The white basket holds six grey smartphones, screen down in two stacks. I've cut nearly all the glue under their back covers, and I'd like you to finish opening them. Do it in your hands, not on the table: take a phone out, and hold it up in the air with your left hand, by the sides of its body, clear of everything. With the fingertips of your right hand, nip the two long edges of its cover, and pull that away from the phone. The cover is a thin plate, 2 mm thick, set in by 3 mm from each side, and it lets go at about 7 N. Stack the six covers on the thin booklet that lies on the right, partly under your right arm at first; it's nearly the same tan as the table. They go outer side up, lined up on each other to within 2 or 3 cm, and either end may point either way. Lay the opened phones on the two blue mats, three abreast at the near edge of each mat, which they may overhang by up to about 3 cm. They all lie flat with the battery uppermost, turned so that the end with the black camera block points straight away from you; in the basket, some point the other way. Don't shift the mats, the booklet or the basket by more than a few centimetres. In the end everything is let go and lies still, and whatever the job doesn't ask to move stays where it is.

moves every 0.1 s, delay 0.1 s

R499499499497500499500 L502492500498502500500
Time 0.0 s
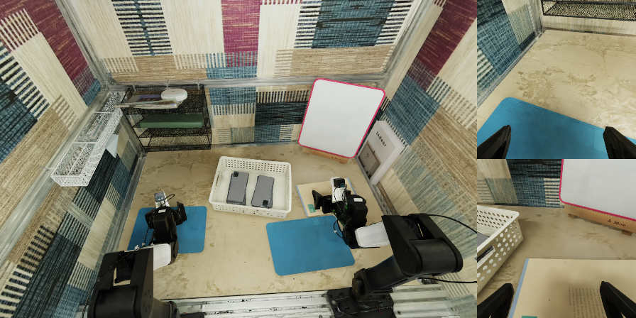C549 R585696374483531594598501517093 L423697358466543584594506535092

R497498497493500499500 L503485500496504499500
R496495496491500498500 L505475501494506498500
R496492498491501498500 L505468504494507499500
R496496498488501498500 L510472503491508499500
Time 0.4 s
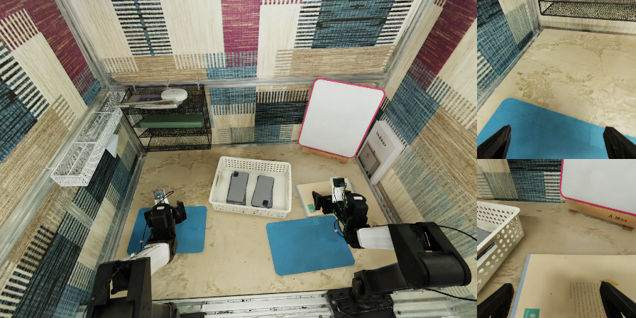C549 R585695373483536592598502517093 L424692359469545584594506532092

R497502495485501497500 L515481500488509498500
R496502494484501497500 L532490503485511497500
R496501493484501497500 L547494508484512497500
R496500492483501497500 L562499513484513497500
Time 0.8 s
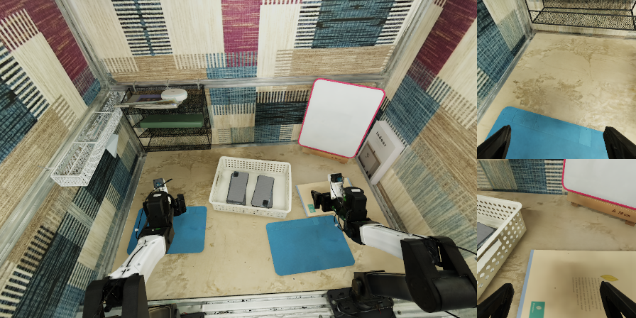C549 R583693372484547587598501517093 L429684361476552582597507524092

R496500491483502497500 L564506515483511497500
R496498490482502497500 L561513514483508498500
R496498489482502498500 L558513514483506498500
R496497488481503498500 L556511514485505498500
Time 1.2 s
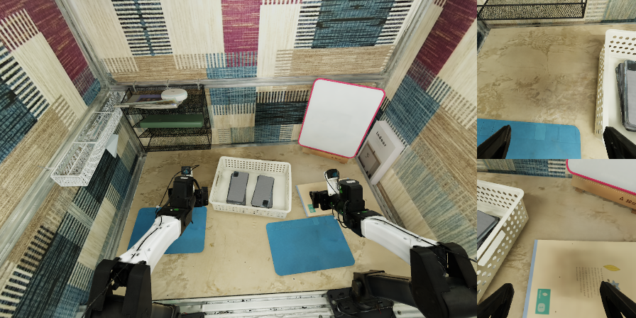C549 R581693370486560578598501518093 L453684368492564577600506505092

R496496487480503497500 L554509515486505498500
R495496486479503497500 L550511513487504499500
R496498486477503497500 L548513512487504499500
R496502483475503496500 L546514512488504500500
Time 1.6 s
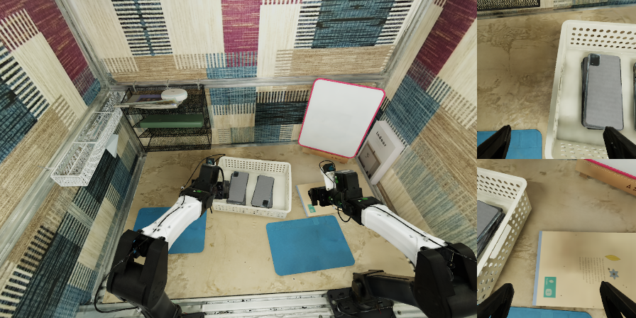C549 R579689368488573568599501517093 L473686375501573568600503495092

R496503481474503496500 L546514512488505500500
R495501480473503495500 L536512508490504500500
R495500479473503495500 L526509504491502499500
R495499478472503495500 L518508500492502499500
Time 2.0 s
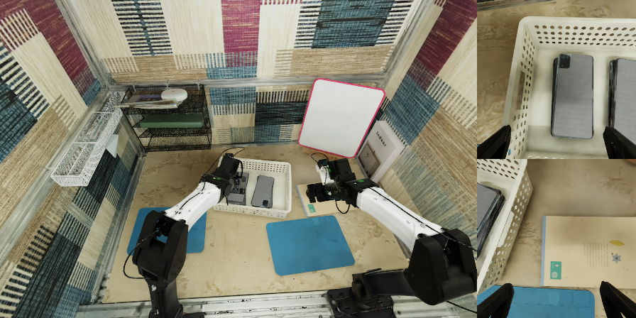C549 R576688366491586550599501516093 L488689380505579561599502488092

R496499476472503495500 L517506501493502499500
R496498475471503495500 L512505500495501499500
R496497474471503494500 L508504498496501500500
R495496472470503494500 L503504496497500500500
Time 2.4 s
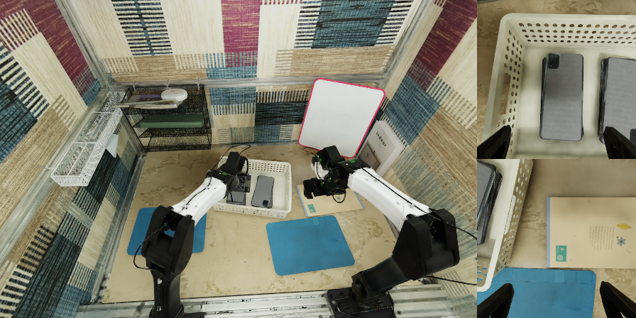C549 R573686364495596528599501515093 L492690381507581558599501486092

R494495471469503494500 L502502498
R498496473476502496500 L502502499
R501498476483502497500 L502502500
R503499479489502499500 L502501500
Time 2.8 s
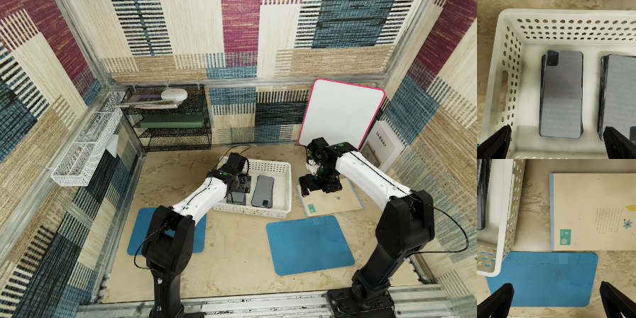C549 R571685361500600507599499514093 L492691381507582557599501487092

R501498486492502499500 L502501500
R500498491495502500500
R500498493496501500500
R499499495497501500500
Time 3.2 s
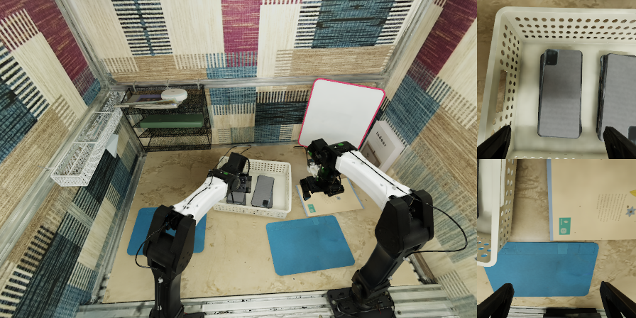C549 R572684358501600502599499513093 L493691380507583556599501487092

R499499497
hold
hold
hold
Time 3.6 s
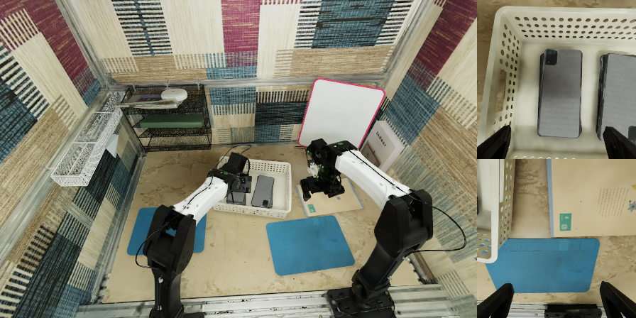C549 R571684357501600499599499512093 L493691380507583556599501487092

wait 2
L502510508500501500500
L505521517500502500500
L507529523500503500500
L507530524501504500500
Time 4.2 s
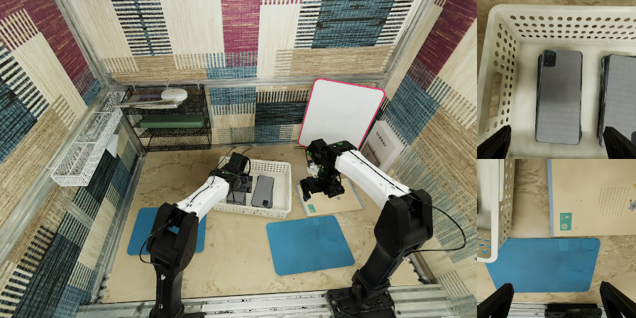C549 R571684356501600499599499512093 L494695383507583555599501486092

L504519519502503500500
L501512516504502499500
L498508513505502499500
L497506510504501499500
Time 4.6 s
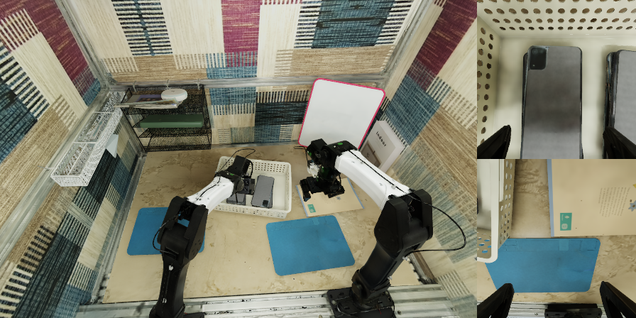C549 R571684356501600499599499512093 L497704386508584553599500484092

L496511506
L495516502
L494518500
L493519499
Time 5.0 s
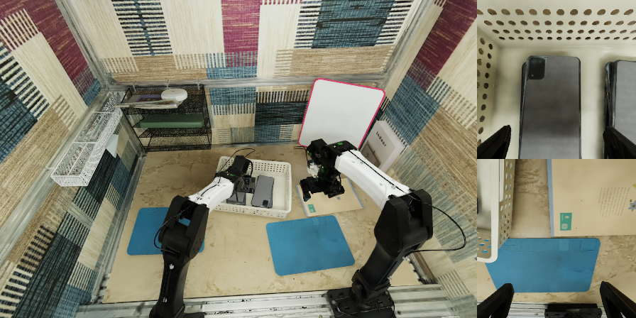C549 R571684356501600499599499512093 L497705389510582556599500484092

L493514500
L494513500
L494513501
L493515500
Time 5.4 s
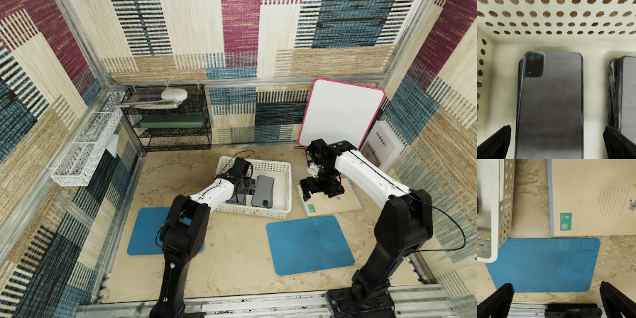C549 R571684356501600499599499512093 L497707389510582556599500484092

L493514499
L493512498
L493508499
L493507500
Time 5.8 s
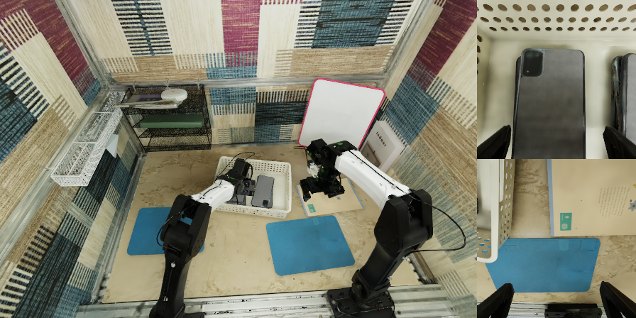C549 R571684356501600499599499512093 L497709389510582556599500484092

L493507499
L493507499
L494507499
L496504500
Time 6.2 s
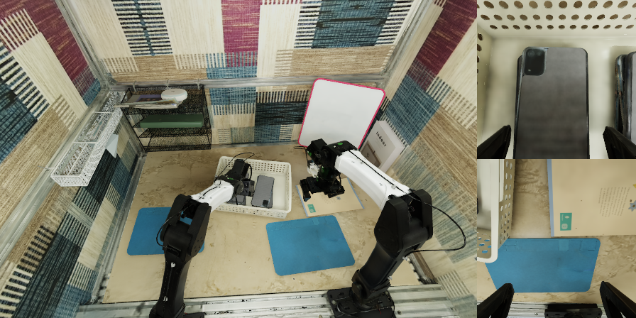C549 R571684356501600499599499512093 L496710388509583556599500484092

L499502500
hold
hold
hold
